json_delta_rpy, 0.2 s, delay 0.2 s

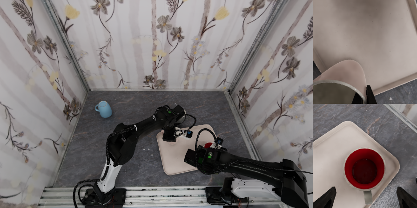R 173 -236 110, 57 -40 -71, -57 -82 1, 93. L 266 -46 95, -7 -25 -97, -97 24 1, 7. Camera -130 70 900, 63 -3 -77, -2 -100 2

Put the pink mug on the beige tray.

{"right": {"grip": 0.49}, "left": {"position": {"x": -0.2, "y": -1.0, "z": -2.2}, "rotation": {"roll": -0.2, "pitch": 0.0, "yaw": -0.2}, "grip": 0.65}}
